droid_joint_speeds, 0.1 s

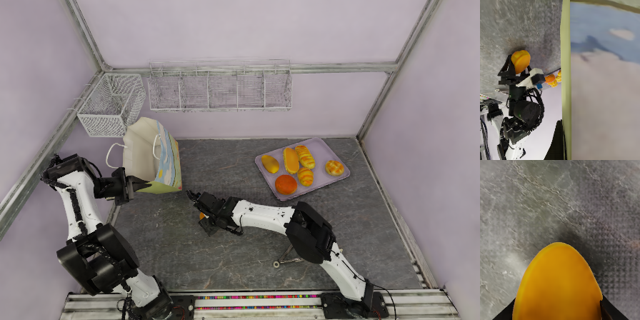R joints 61 133 104 -35 7 13, 286 165 22, 33 32 -89, 71 -70 1, 59. L joints 34 91 89 -86 53 -60, 304 352 254, 46 -66 -60, 88 23 42, 2. Camera -121 57 881, 64 -1 -77, -2 -100 0

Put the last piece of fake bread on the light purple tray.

[0.01, -0.04, 0.05, -0.08, 0.00, 0.00, 0.63, 0.00, 0.00, 0.00, 0.00, 0.00, 0.00, 1.00]
